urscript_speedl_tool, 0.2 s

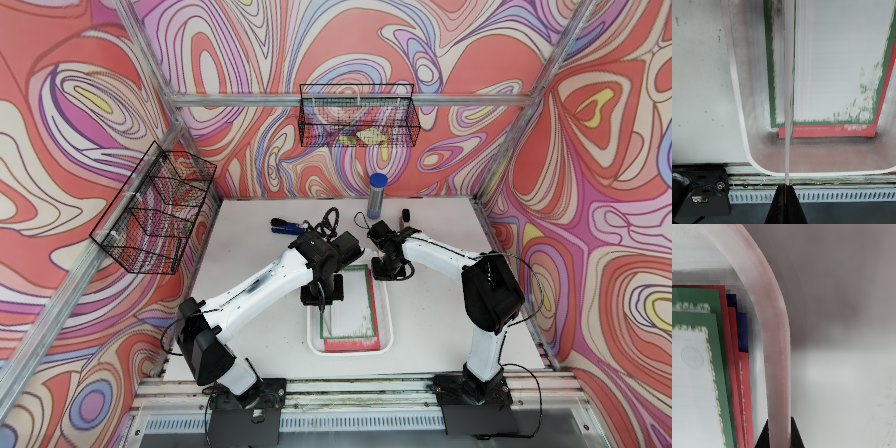R 151 822 443, -9 99 9, 100 9 5, 8. L -35 687 303, 1 100 3, 100 -1 3, 1. Camera 882, 0 77 64, 100 0 0

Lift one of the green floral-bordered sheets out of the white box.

speedl(in_tool([0.000, 0.000, 0.000, 0.00, 0.00, 0.00]), a=5) # right
rq_move(247) # right
speedl(in_tool([0.002, -0.002, -0.008, 0.00, 0.00, 0.02]), a=5) # left
rq_move(255) # left
